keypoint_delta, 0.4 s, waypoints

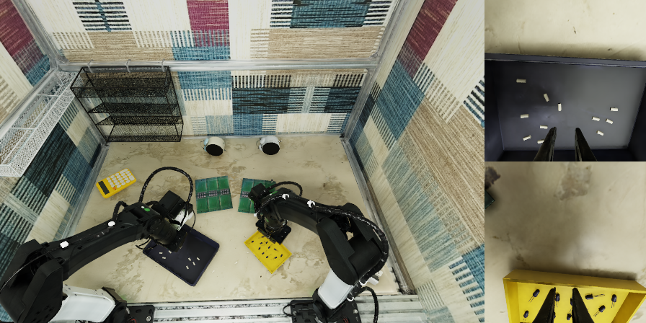R 99 855 360, 4 100 1, 76 -3 -65, 16. L -219 823 329, 14 98 12, 88 -7 -46, 19. Camera 884, 0 77 63, 100 1 0

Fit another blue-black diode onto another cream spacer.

R495487496480497514481504502 L501499502483504499490501493
